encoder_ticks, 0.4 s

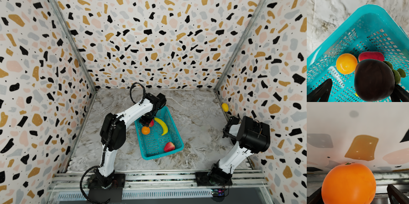R joints -31 106 40 6 43 47, 234 -582 4, -5 -78 -63, -100 3 4, 94. L joints -41 118 106 -77 -17 -102, 333 80 131, 20 20 -96, 87 -49 9, 87. Camera -125 59 857, 64 -3 -76, -2 -100 2
1692,3255,2500,2117,2541,2586,94,1584,3388,3252,1172,1860,887,87

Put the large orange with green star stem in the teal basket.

1672,3286,2503,2193,2512,2543,89,1766,3161,3003,1284,1801,1163,94
